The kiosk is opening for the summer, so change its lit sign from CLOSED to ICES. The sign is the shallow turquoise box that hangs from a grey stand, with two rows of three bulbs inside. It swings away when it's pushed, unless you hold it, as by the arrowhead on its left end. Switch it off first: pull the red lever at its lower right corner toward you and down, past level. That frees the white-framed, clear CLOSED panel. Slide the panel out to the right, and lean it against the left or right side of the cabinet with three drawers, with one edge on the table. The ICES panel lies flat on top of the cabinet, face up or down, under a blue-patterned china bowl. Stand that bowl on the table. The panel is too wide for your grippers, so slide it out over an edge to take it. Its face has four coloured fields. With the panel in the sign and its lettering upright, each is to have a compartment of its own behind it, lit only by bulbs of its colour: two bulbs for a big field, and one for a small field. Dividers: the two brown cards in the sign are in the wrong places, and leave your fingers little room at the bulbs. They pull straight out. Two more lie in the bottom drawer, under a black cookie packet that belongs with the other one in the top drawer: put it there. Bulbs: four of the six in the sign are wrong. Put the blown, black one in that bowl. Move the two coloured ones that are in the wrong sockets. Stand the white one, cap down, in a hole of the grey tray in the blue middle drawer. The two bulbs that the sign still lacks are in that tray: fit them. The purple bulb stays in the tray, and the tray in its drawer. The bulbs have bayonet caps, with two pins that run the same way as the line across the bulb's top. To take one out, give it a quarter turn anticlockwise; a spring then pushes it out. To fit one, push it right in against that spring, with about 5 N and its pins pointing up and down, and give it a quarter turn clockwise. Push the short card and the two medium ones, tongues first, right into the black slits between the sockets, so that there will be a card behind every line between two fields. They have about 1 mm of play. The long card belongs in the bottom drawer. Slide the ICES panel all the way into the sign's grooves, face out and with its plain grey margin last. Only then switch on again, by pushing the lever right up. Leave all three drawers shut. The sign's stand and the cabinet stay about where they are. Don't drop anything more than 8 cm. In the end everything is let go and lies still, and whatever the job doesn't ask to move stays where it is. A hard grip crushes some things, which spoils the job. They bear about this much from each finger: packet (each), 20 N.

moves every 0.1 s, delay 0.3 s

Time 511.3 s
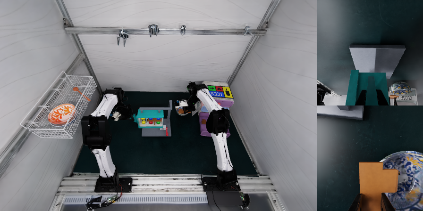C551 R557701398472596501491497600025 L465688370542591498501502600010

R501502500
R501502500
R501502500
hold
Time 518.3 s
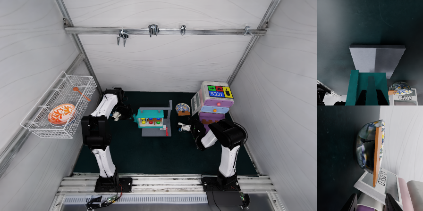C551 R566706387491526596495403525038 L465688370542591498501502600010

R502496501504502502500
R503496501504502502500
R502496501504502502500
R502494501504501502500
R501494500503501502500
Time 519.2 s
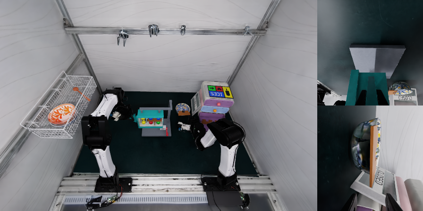C551 R566705388492522597496402522038 L465688370542591498501502600010

R500503498
R500503498
R501502499
hold
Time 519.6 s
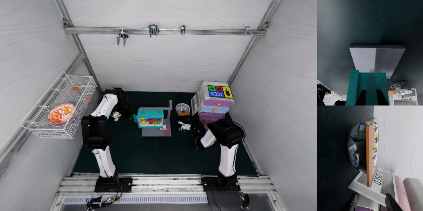C551 R566704388492521597497402521038 L465688370542591498501502600010

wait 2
R499502503
R499503507501500500500
R498503511501500500495
R497502515502499500495
R497497517504499500500
R498496518504499500500
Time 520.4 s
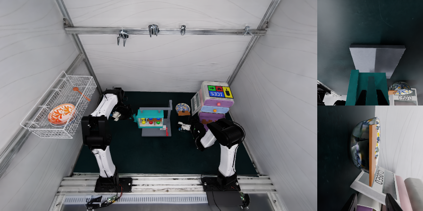C551 R566706388492522597497403522037 L465688370542591498501502600010

R497497516504499500500
R496496515504499500500
R496495512503498500500
R496494512503498500500
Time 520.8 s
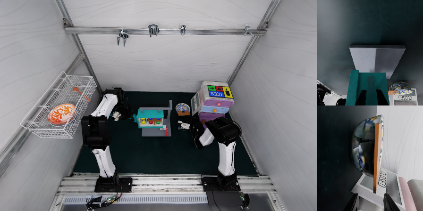C551 R567708392493522597497402522034 L465688370542591498501502600010

R497495512503498500500
R496496511503498499500
R496499511
R496498511
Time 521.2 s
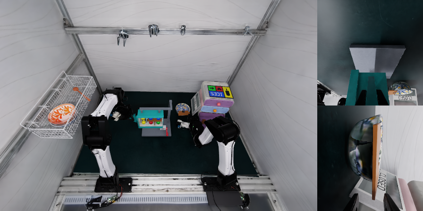C551 R566707395493520598498402520034 L465688370542591498501502600010

R497497510
R497497508
R497498506
R497499505
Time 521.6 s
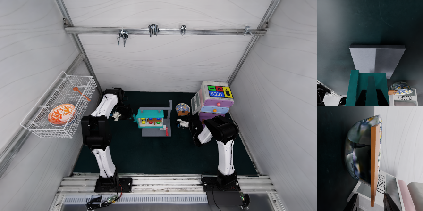C551 R566707397493519598498402519034 L465688370542591498501502600010

R497499505
R497499505
R498499504
R499500502
hold
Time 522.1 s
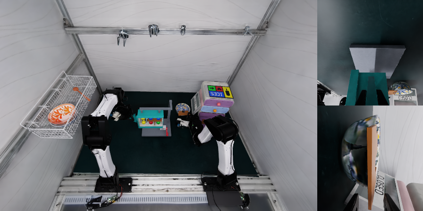C551 R566707398493519598498402519034 L465688370542591498501502600010

hold
hold
hold
hold
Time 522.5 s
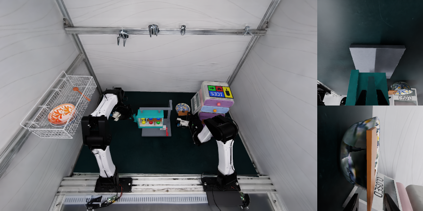C551 R565707398492518598496402518034 L465688370542591498501502600010

R500499501500500501487
R500498502500500501487
R500499502500500501473
R500499501500500501479
R500500500499500500493
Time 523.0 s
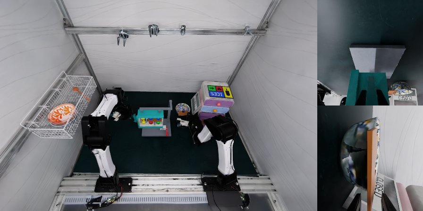C551 R565707398492518598496402518025 L465688370542591498501502600010

R500502499
R500502499
hold
R500502499
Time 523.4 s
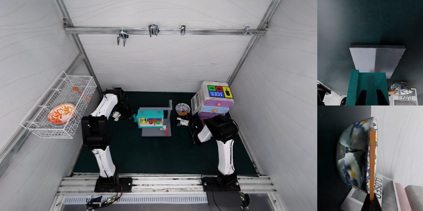C551 R565706399491517598497402517003 L465688370542591498501502600010

hold
hold
hold
R500494500501501500498
R500487500503501500498
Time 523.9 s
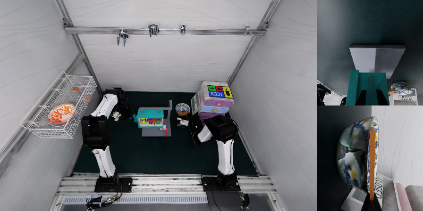C551 R565706399491518598497402518003 L465688370542591498501502600010

R500480500505500501498
R501473500507500501498
R501468494507500501498
R501464487507500501498
R498465479506502504498
R495467476506503507498
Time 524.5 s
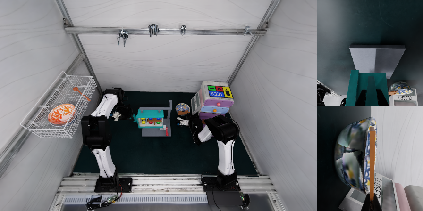C551 R565705399491518598497402518003 L465688370542591498501502600010

R485473470504505513498
R480478465503507519498
R485481473503507518498
R487481473503509521498
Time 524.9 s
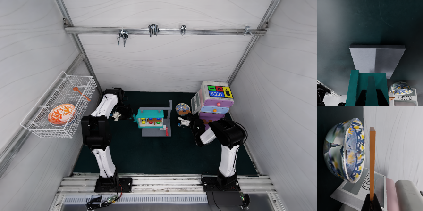C551 R564698393492516598499401516003 L465688370542591498501502600010

R488481471503511523498
R491482473503511521498
R487481471503511522498
R490481470502512524498
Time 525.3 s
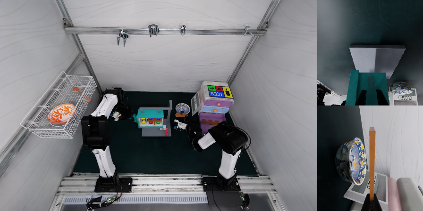C551 R556696384493516598514402517003 L465688370542591498501502600010

R493483473502511521498
R490484470501511523498
R490486469501513524498
R491488472501511521498
